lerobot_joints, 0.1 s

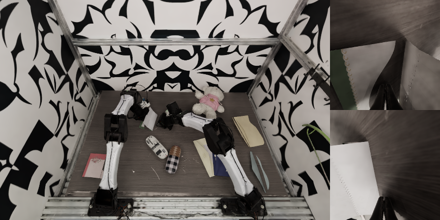R joints 35 145 110 -17 -26 65, 464 101 12, 21 68 -70, -28 -65 -71, 0. L joints -4 156 140 -76 33 9, 494 164 14, -9 -55 -83, -20 -81 55, 0. Camera -123 66 904, 62 -1 -78, 0 -100 1
{"right_j1.pos": 35.2, "right_j2.pos": 145.4, "right_j3.pos": 110.5, "right_j4.pos": -17.5, "right_j5.pos": -26.4, "right_j6.pos": 64.9, "right_grip.pos": 0, "left_j1.pos": -4.1, "left_j2.pos": 155.6, "left_j3.pos": 140.3, "left_j4.pos": -75.9, "left_j5.pos": 32.8, "left_j6.pos": 8.7, "left_grip.pos": 0}

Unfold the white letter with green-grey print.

{"right_j1.pos": 33.1, "right_j2.pos": 137.7, "right_j3.pos": 104.8, "right_j4.pos": -16.3, "right_j5.pos": -27.5, "right_j6.pos": 63.6, "right_grip.pos": 0, "left_j1.pos": -4.8, "left_j2.pos": 155.1, "left_j3.pos": 139.7, "left_j4.pos": -75.4, "left_j5.pos": 30.8, "left_j6.pos": 7.8, "left_grip.pos": 0}
